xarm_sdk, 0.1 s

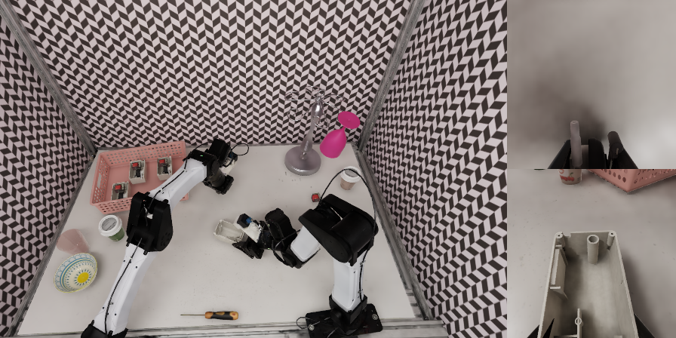R 286 -49 23, 43 76 -48, 87 -49 0, 56. L 500 -8 24, 30 -18 -94, -62 -78 -6, 27. Camera -147 -36 874, 64 -9 -76, -14 -99 0
right.set_servo_cartesian([285.9, -49.1, 22.6, 179.6, -61.5, 61.0])
right.set_gripper_position(509)
left.set_servo_cartesian([499.7, -8.3, 24.2, -176.6, -20.3, -39.9])
left.set_gripper_position(245)

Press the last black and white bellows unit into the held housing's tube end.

right.set_servo_cartesian([285.0, -49.6, 20.1, 179.7, -61.0, 61.0])
right.set_gripper_position(139)
left.set_servo_cartesian([503.9, -10.1, 38.6, -176.5, -22.6, -39.8])
left.set_gripper_position(0)
